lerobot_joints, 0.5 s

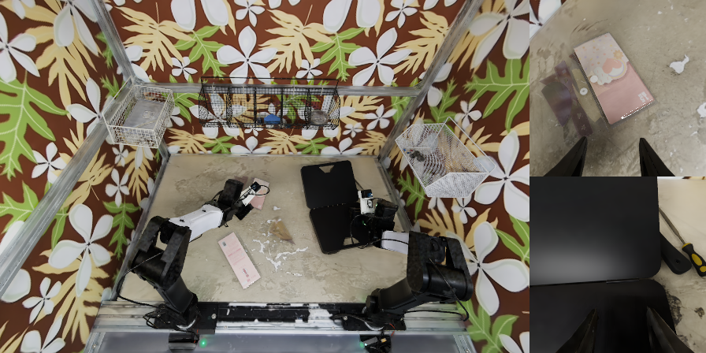R joints -11 90 29 24 -16 -10, 384 -329 58, 81 12 -58, 13 -99 -2, 46. L joints -23 97 53 -4 1 26, 397 132 82, 61 -28 -74, -67 -69 -29, 49. Camera -103 56 882, 63 0 -78, 1 -100 1
{"right_j1.pos": -11.4, "right_j2.pos": 90.0, "right_j3.pos": 29.2, "right_j4.pos": 24.5, "right_j5.pos": -16.2, "right_j6.pos": -10.0, "right_grip.pos": 49, "left_j1.pos": -23.2, "left_j2.pos": 96.7, "left_j3.pos": 53.5, "left_j4.pos": -4.1, "left_j5.pos": 1.4, "left_j6.pos": 26.1, "left_grip.pos": 52}

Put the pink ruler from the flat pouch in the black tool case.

{"right_j1.pos": -23.3, "right_j2.pos": 110.3, "right_j3.pos": 54.9, "right_j4.pos": 12.5, "right_j5.pos": -33.1, "right_j6.pos": -26.2, "right_grip.pos": 51, "left_j1.pos": -15.4, "left_j2.pos": 111.4, "left_j3.pos": 72.1, "left_j4.pos": -20.6, "left_j5.pos": 1.0, "left_j6.pos": 1.1, "left_grip.pos": 53}
